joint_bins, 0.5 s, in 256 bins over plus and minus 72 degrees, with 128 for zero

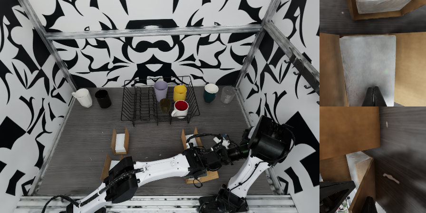R joints -38 112 49 -72 -43 -55, 187 -302 47, 1 86 -52, -2 -51 -86, 0. L joints -77 140 123 -59 -11 -74, 146 -203 48, 24 -16 -96, -4 -99 16, 0. Camera -101 -44 868, 62 -3 -78, -9 -100 -3

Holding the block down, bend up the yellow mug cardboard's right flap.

139 130 122 128 114 125 0 128 128 127 129 128 128 0
